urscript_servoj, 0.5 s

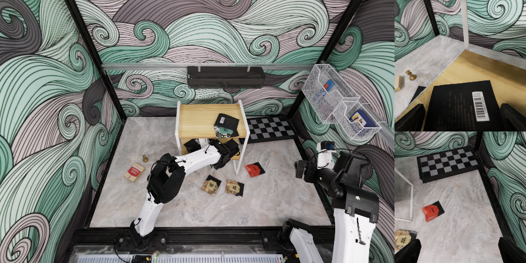R joints -21 41 64 -64 -8 -7, 200 -355 290, 74 -13 -65, -17 -98 0, 93. L joints -50 122 100 -64 -68 -80, 384 76 178, 74 56 -38, 57 -82 -8, 92. Camera -131 74 890, 64 0 -76, 0 -100 0
servoj([-0.3642, 0.7216, 1.1131, -1.1193, -0.1444, -0.1207]) # right
rq_move(1) # right
servoj([-0.8805, 2.1323, 1.7418, -1.1145, -1.1814, -1.4029]) # left
rq_move(2) # left

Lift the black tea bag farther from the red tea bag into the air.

rq_move(0) # right
servoj([-0.8777, 2.1016, 1.6901, -1.1007, -1.1490, -1.4011]) # left
rq_move(0) # left
